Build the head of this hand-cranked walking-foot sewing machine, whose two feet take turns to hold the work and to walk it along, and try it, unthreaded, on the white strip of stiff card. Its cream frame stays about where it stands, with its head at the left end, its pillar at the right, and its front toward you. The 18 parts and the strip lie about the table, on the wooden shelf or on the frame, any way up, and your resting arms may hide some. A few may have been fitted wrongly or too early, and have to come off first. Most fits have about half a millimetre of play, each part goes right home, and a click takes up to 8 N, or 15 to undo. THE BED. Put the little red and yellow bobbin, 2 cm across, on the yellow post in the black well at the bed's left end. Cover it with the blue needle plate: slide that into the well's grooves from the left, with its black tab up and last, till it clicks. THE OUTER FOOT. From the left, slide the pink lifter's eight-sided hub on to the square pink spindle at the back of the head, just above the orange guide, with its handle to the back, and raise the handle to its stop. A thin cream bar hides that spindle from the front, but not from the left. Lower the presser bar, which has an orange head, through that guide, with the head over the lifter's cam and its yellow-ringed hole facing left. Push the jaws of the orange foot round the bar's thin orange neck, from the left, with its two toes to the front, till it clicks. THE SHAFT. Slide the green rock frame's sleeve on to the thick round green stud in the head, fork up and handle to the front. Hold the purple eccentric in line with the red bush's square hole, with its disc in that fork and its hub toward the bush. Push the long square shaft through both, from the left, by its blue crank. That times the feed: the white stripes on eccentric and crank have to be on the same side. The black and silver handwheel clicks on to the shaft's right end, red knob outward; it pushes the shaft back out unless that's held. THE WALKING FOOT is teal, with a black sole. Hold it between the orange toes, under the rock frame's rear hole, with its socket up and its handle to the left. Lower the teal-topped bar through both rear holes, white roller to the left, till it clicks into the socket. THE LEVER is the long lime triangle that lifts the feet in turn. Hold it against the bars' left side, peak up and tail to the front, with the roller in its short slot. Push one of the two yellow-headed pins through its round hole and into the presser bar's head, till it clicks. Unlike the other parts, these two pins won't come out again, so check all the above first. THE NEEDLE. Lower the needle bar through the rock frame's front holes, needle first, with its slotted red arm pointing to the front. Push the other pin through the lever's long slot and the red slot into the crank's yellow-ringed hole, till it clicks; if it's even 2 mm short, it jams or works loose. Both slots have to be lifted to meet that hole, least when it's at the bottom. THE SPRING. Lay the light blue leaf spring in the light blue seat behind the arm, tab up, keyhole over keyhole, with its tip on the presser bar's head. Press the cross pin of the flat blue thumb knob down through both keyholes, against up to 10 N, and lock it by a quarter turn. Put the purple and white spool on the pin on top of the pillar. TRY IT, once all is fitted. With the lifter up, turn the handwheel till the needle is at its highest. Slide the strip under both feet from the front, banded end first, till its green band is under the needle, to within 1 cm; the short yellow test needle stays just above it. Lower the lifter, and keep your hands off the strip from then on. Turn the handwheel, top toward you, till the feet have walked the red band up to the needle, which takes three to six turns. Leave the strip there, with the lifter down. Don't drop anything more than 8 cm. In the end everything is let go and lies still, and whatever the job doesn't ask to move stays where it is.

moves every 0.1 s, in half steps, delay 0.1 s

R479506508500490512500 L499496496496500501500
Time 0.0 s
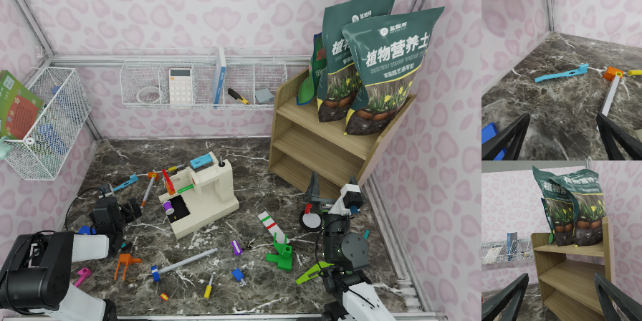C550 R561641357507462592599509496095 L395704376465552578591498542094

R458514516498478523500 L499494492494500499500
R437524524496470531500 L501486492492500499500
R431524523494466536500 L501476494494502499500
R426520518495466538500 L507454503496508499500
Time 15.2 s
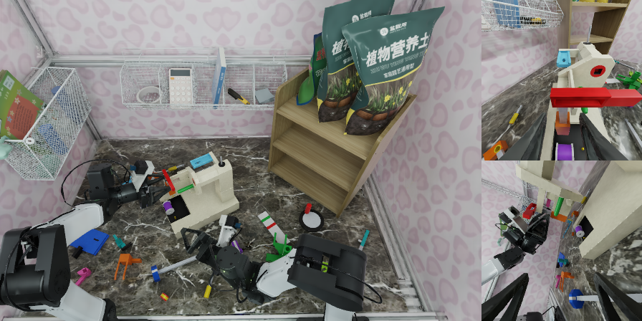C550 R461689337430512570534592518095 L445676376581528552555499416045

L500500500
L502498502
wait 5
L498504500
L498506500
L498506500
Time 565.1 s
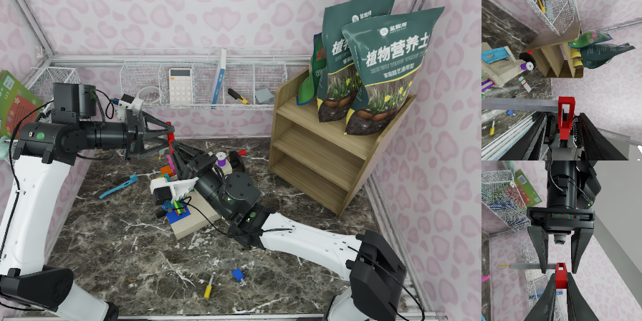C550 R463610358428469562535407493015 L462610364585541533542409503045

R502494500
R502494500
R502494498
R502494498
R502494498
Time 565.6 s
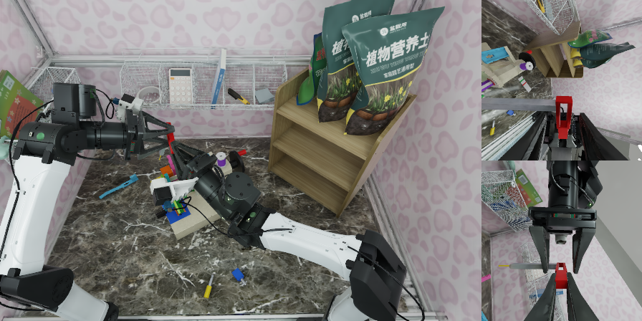C550 R463611358428469562535406494015 L462609364586540533542409502045

R502494500
R502494500
R502494500
R502494498
R502494498
R502494498
R502494500
R502494500
R502496500
R502496500
R500496498
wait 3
R488518500499494486490 L481498485496502501500
R475538498499488472490 L464496470494504501500
R465554496499484462490 L444492461505506503500
R461566497498482454490 L433496457513506506500
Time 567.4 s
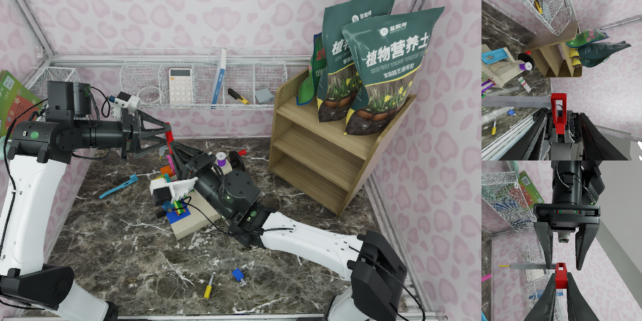C550 R461611358426472561531405494015 L459607363586539533542409499045

R463568497496482456490 L443506456525506512500
R467566498496482458490 L454508449533508514500
R471564499497482462490 L467512441540510517500
R473562499495484464490 L471518444542510519500
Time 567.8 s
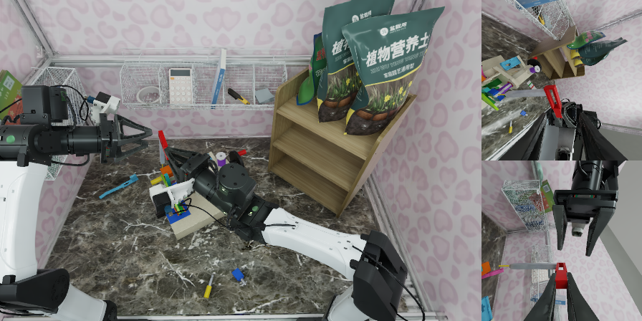C550 R458616357418485556515401495015 L450607359584539537547412487045

R475560498496486468490 L474528448542510519500
R475558498495486472490 L473530454542510521500
R476560502496488476490 L476530456545510522500
R479562506496490478490 L478526455545510522500
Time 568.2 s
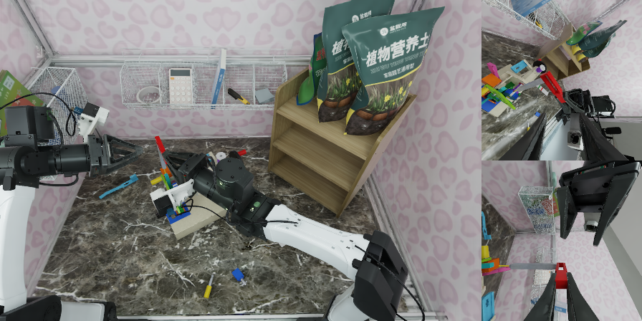C550 R456619357414494551505400496015 L446611351582540542554422469045

R479570510497492482490 L479528453545510522500
R480578512495494483490 L481528453545510522500
R482572511494496487490 L483530452543510525500
R485564507494496487490 L485530454543510525500
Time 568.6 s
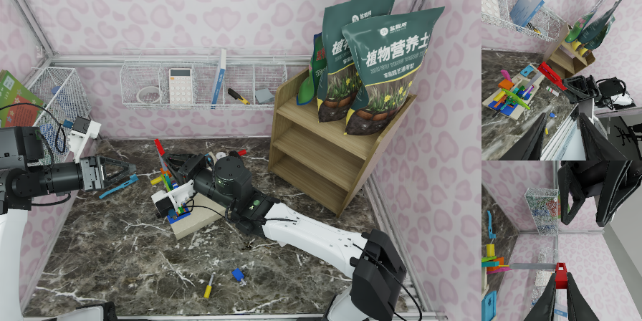C550 R455622357413497549501400495015 L443614343579539548561437451045

R487558505494496489490 L487530454541510525500
R487556505494496489490 L490532455539510523500
R487556506494496489490 L494524467528510517500
R487556506494496489490 L497524470523508516500
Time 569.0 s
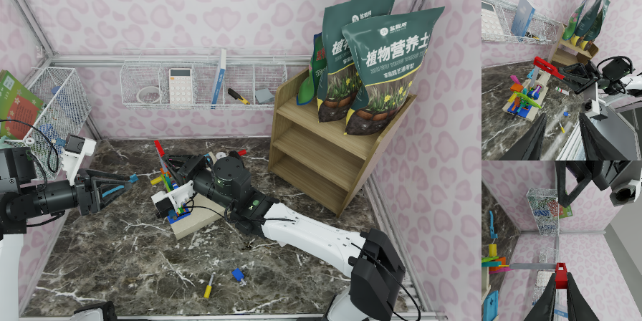C550 R455623357413498549500400496015 L441617336576538553565457438045

R489550506496498491490 L497526472519508513500
R492534503497498494490 L497532470514506512500
R496510501 L497524474512504508500
R500494498 L501522473507504507500
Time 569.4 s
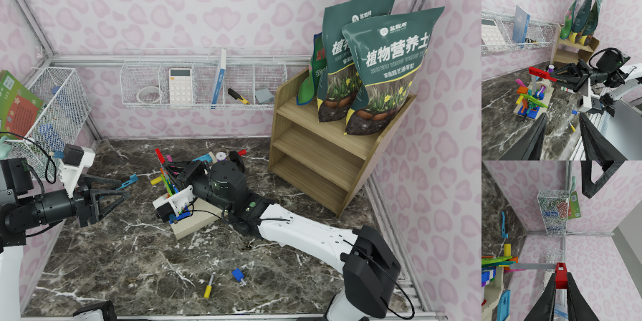C550 R453631358412504548495400499015 L440620333574537556566471431045

R502490500 L500524476505502505500
R502492500 L500526476503502506500
R502492500 L498528476503500504500
R502494500 L498526480501502504500
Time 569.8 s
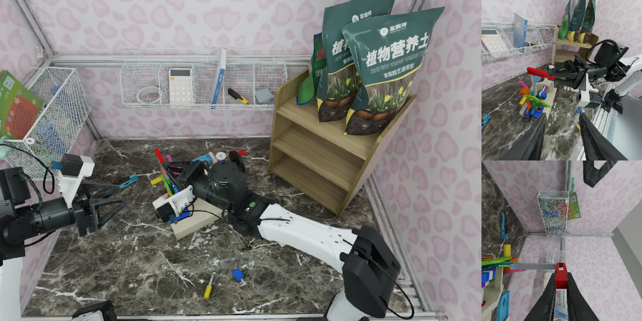C550 R453631358412503547496400498015 L440621330573536558567481428045

R502496500 L501524482
R500496500 L503518485
L504518487493500497500
L504516487491500496500
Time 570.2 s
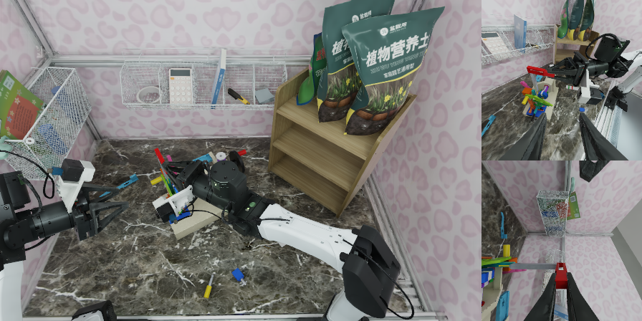C550 R453631358412503547496400498015 L440622329572536559567485427045

L502516489491500496500
L502514489491500496500
L502514491493500495500
L502508491495500497500
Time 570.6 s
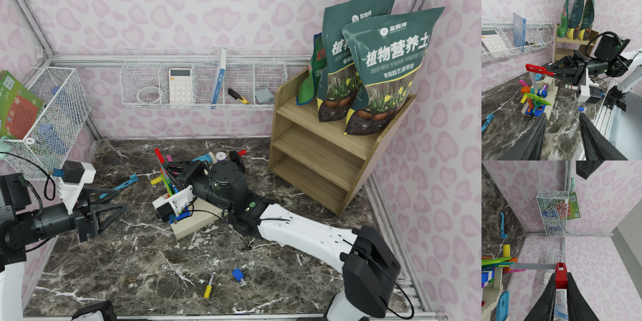C550 R453631358412503547496400498015 L440623328572537558567483428045

L501504496
hold
hold
hold
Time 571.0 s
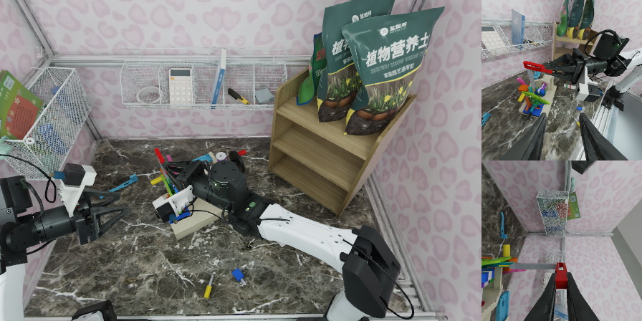C550 R453631358412503547496400498015 L440624327573537558567481428045

hold
R502500500502502502490
R502504498503502504490
R502510498
R501522496
R502526498
R502528498
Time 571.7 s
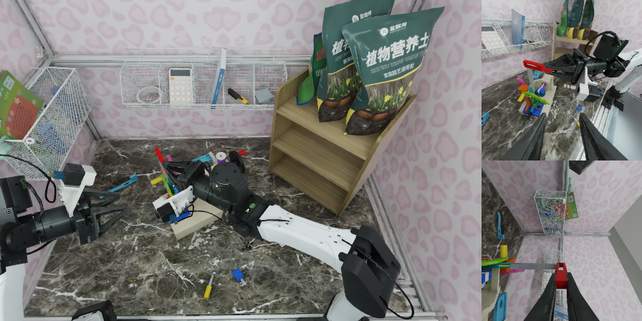C550 R453631358412500548498400497015 L440624327573537558567481428045

R502528498
R502528498
R502532498
R500530498
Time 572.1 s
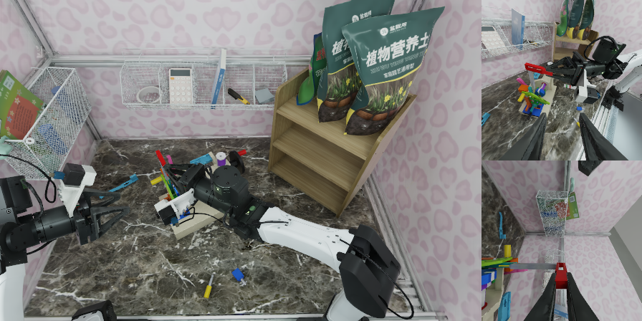C550 R453632358412500548498400496015 L440624327573537558567481428045

R500530498
R498532500
R498536500
R498538500
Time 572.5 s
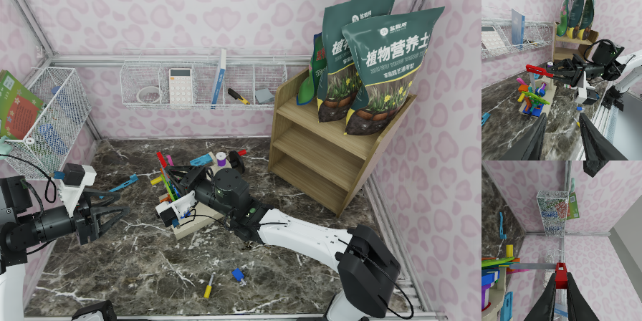C550 R454634358412499548499400496015 L440624327573537558567481428045

R496540501
R496542503
R496542503
R496544503
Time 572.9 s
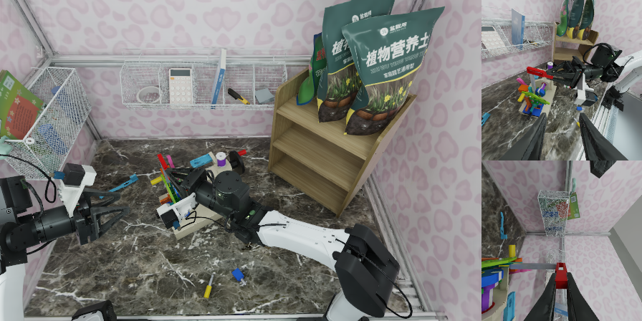C550 R454636357412499548499400495015 L440624327573537558567481428045

R496544503
R498540500
R498540502
R498542502
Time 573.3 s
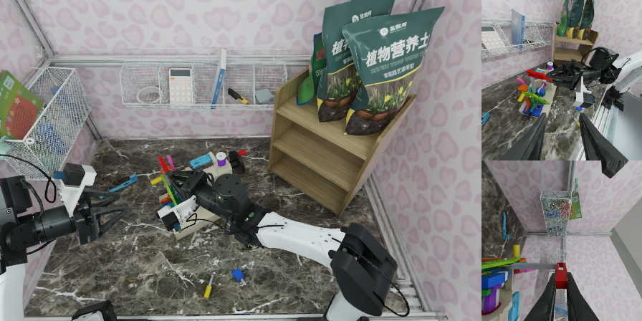C550 R454639357412499548499400496015 L440624327573537558567481428045

R498540502
R498544502
R498544502
R498542502
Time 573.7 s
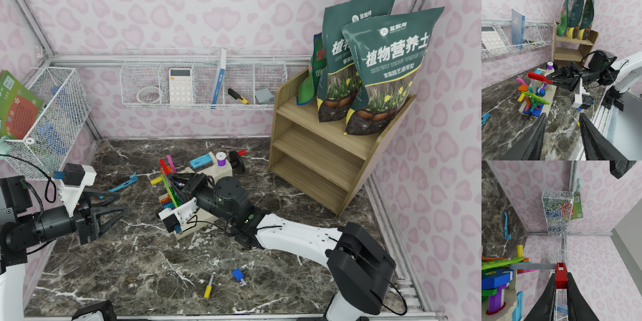C550 R454641357412499548499400495015 L440624327573537558567481428045

R498544502
R498544502
R498540500
R498542500
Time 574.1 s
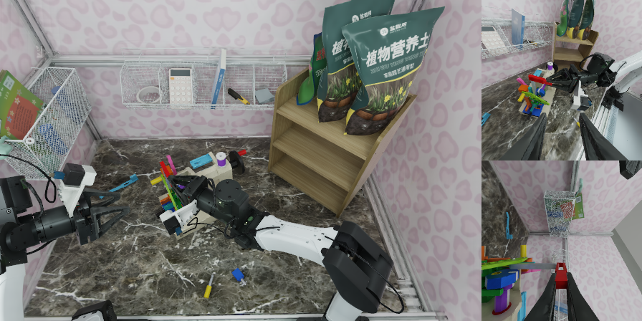C550 R454644358412499548499400495015 L440624327573537558567481428045

R498542500
R498542500
R500542502
R500542502
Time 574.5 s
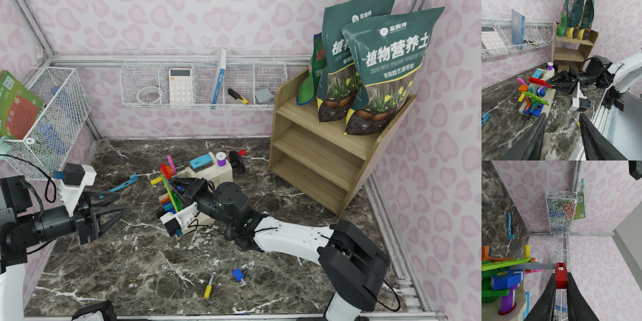C550 R454646358412499548499400495015 L440624327573537558567481428045

R500540502
R498542500
R498544500
R500542498
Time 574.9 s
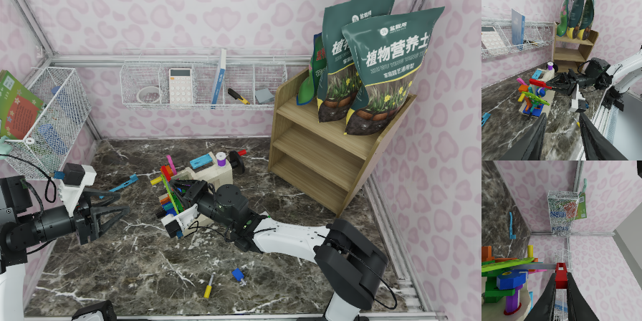C550 R453649358412499548499400495015 L440624327573537558567481428045

R500544500
R500542500
R500540500
R500542498
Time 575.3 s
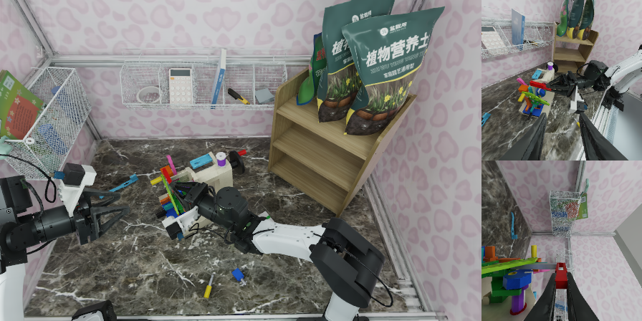C550 R453651358412498548499400495015 L440624327573537558567481428045

R500548500497500494490
R498554500495500493490
R498556500494500491490
R500500500500500500490
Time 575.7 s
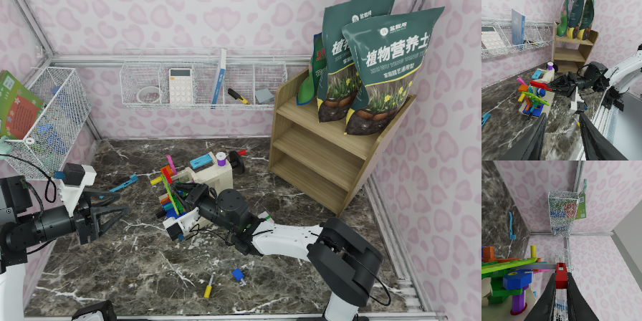C550 R454651357412496548501400494015 L440624327573537558567481428045

hold
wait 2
R498508502494500491490
R498514502489500484490
R499508504489500486490
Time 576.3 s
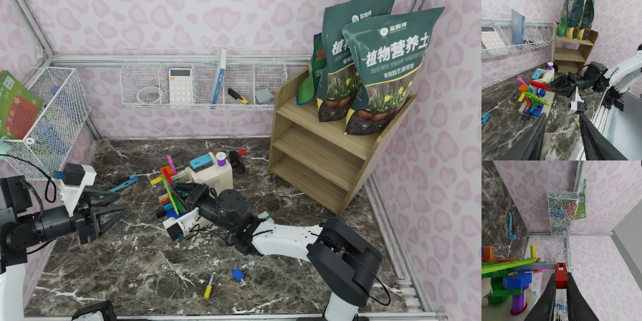C550 R454651357412496548501400494015 L440624327573537558567481428045

R503504504492500487490
R504506501495500493490
R506506501
R504508501
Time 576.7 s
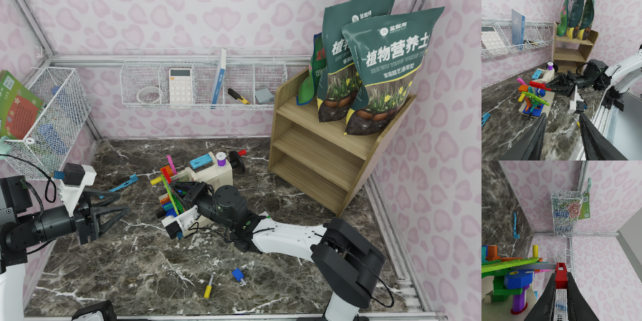C550 R453651358412501548497400497015 L440624327573537558567481428045

R504512501
R504514501
R504520501
R504524501
R504530501
R504530501
R504530501
R502530502
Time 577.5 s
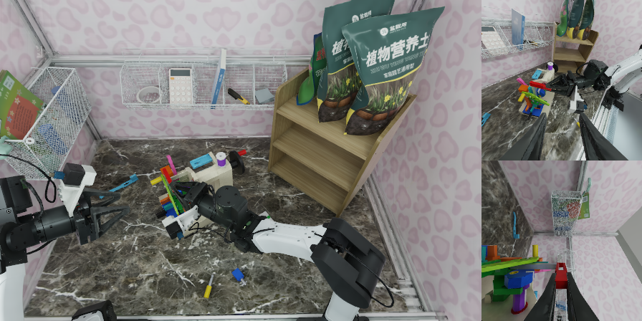C550 R453651358412500548498400496015 L440624327573537558567481428045

R502530502
R500528502497500494490
R500526502495500495490
R500526502495500493490
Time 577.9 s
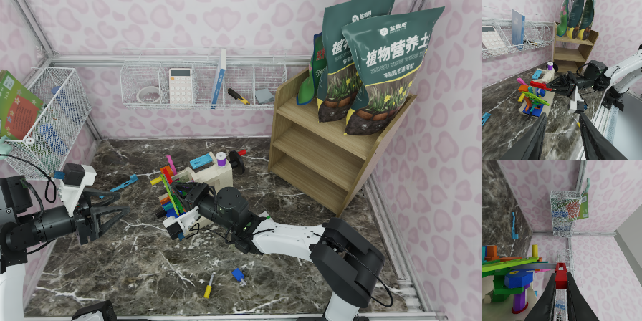C550 R454652358412499548499400496015 L440624327573537558567481428045

R498526502495500493490
R498524502495502493490
R498524502495502493490
R498524502495500493490
R502524500495500495490
R504524497497500494490
R504528497497500494490
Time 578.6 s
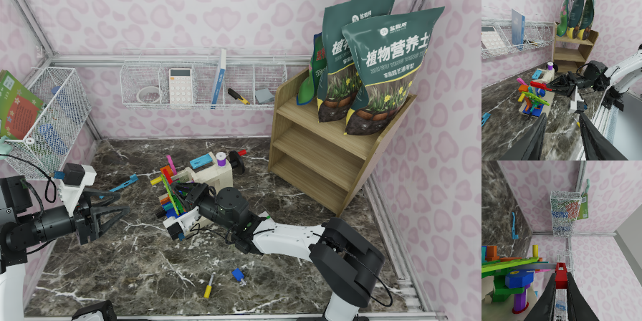C550 R454652358412499547499400495015 L440624327573537558567481428045

R502528498495500495490
R502530498495500495490
R500532500495500493490
R500536500495500493490
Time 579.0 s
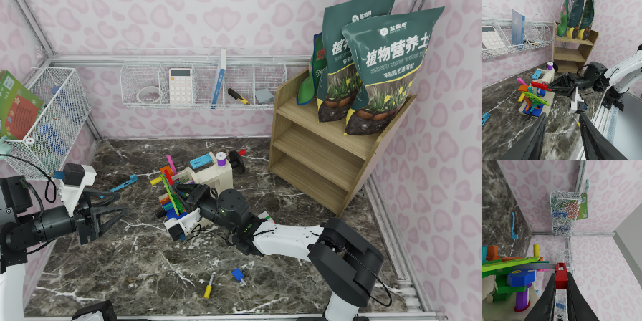C550 R454652357412497547500400494015 L440624327573537558567481428045

R498540500495500493490
R498546500492500491490
R496550501492500489490
R496550503492500487490
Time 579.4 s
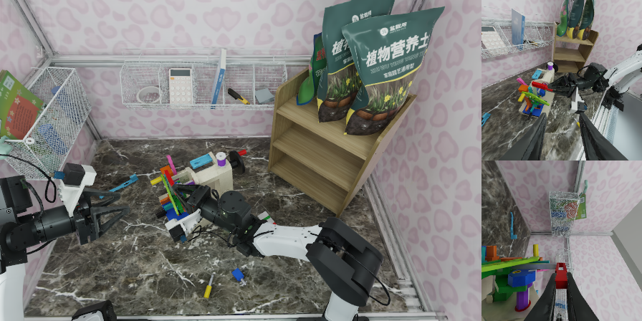C550 R455653357412495547502400493015 L440624327573537558567481428045

R496548503490500488490
R494548503490500488490
R494548503490500488490
R494548503490500488490
R494548503490500488490
R494548503489500486490
R494548503489500486490
R495546505487500484490
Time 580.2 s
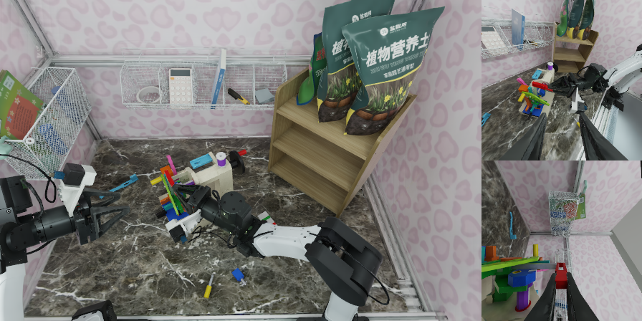C550 R455653357412495547502400493015 L440624327573537558567481428045

R493544505484500481490
R491534506484502481490
R491526508484502481490
R491514508485502483490
R491504508487502484490
R493504505490502488490
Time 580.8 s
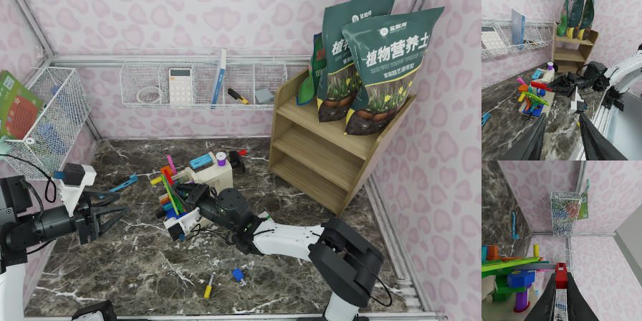C550 R454652358412499547499400496015 L440624327573537558567481428045

R496506503492502491490
R498510502495502495490
R498514502
R498518500
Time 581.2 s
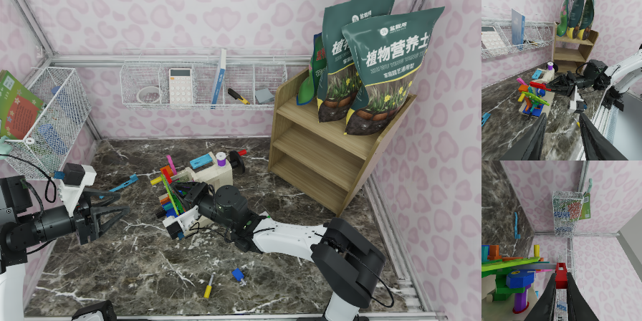C550 R453652358412501547497400497015 L440624327573537558567481428045

R498522502
R498526502
R498530500497502496490
R498534500
R498538502
R496540503495502495490
R496544503495502493490
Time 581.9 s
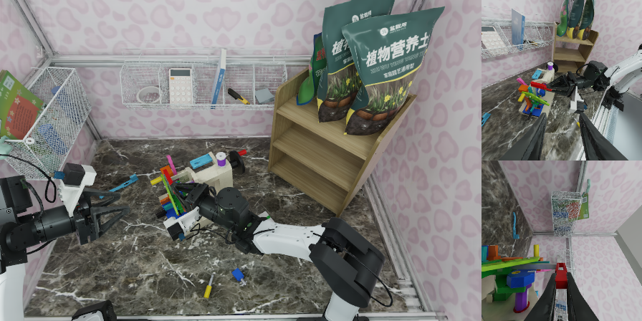C550 R454652358412499547499400495015 L440624327573537558567481428045

R495548505492502491490
R495554505492502489490
R493556505492502489490
R493554505490502490490
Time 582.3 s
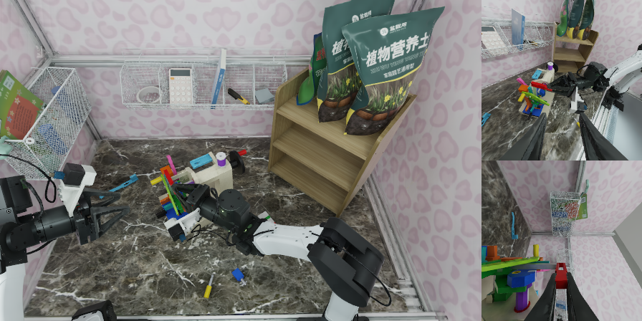C550 R454652357412497547500400494015 L440624327573537558567481428045

R493554505490502488490
R491554506490502488490
R491554508489502486490
R491554508489502486490
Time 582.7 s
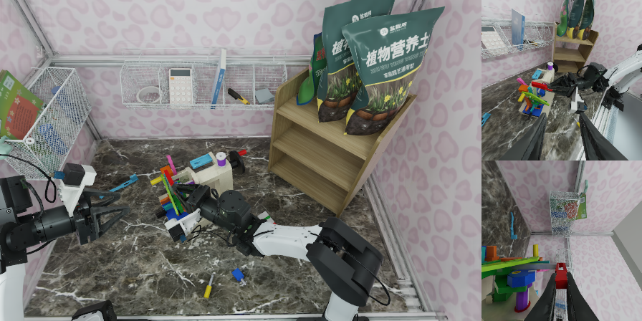C550 R454652357412496547501400494015 L440624327573537558567481428045

R491554506489502486490
R491554506489502486490
R491554508489502486490
R493550505487500486490
R493546505487500484490
R492538503487500484490
R492528503487500484490
R494520503487500484490
R494514501489500486490
R496506499490500488490
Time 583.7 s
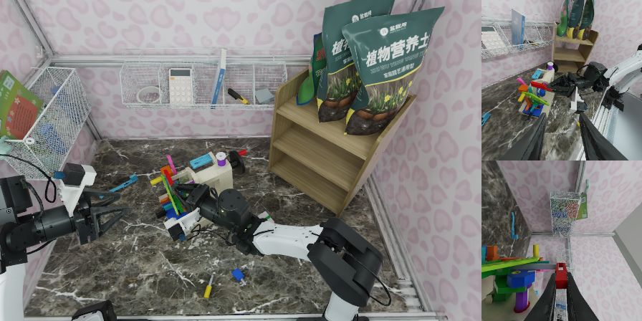C550 R454652358412498547500400495015 L440624327573537558567481428045

R498496498492500491490
R499500496495500493490
R499502496495500495490
R501496496
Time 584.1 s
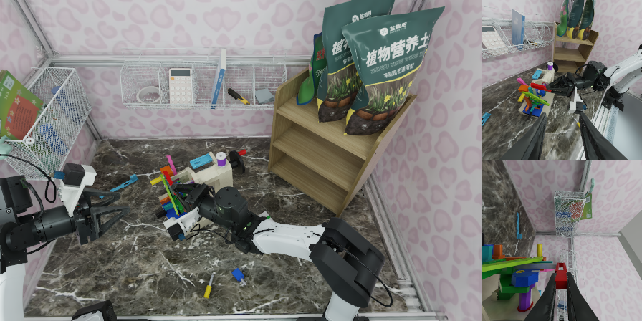C550 R454654358412502547496400497015 L440624327573537558567481428045

R501500496
R501504496
R501508496
R501512496
R501512494
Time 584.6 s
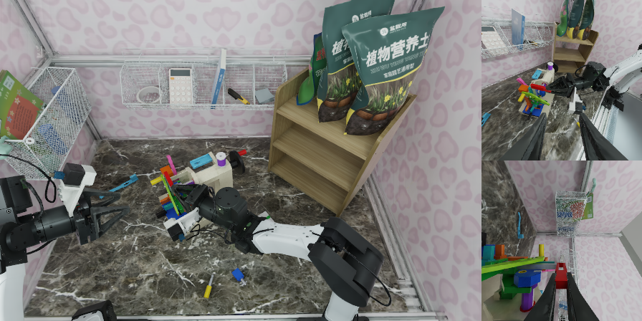C550 R454655358412503547496400498015 L440624327573537558567481428045

R503506493
R503500493
R503496493
R503496493
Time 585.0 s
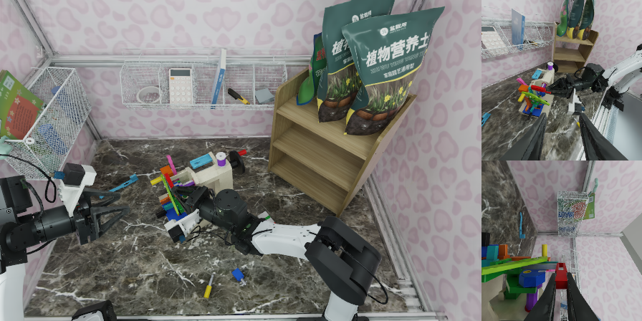C550 R454657358412503547495400498015 L440624327573537558567481428045

R501496494
R501496496
R501496496
R501496494
R501496496
R503496495
R502498498
R502502498500502500490
R500506498
R500512498
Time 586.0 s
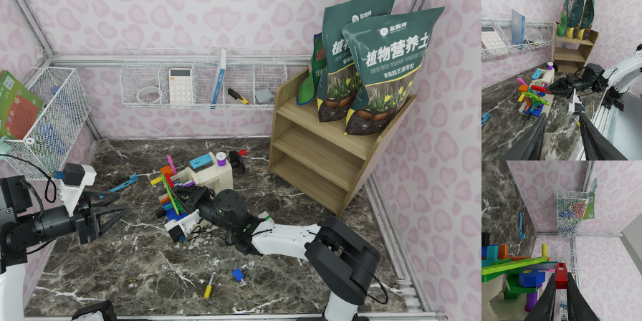C550 R454657358412503547496400498015 L440624327573537558567481428045

R500518498
R500522498
R498526498
R498528500
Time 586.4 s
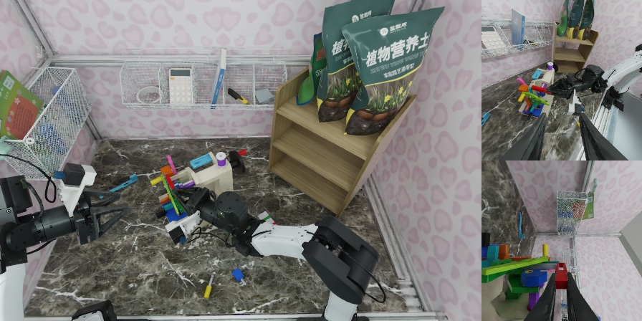C550 R454658358412501547497400497015 L440624327573537558567481428045

R498528498
R498526498
R500524498
R500526498
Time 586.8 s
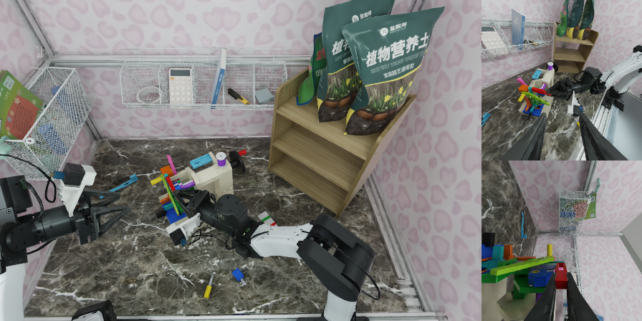C550 R454661358412502548497400497015 L440624327573537558567481428045

R500528498
R498530500
R498532500
R498530500
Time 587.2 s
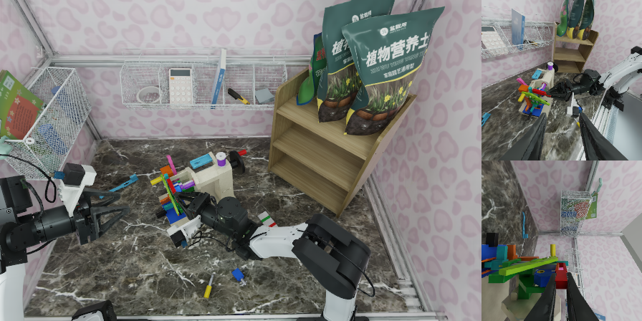C550 R454664358412502548497400497015 L440624327573537558567481428045

R500524498
R500522498
R500524498
R500528498
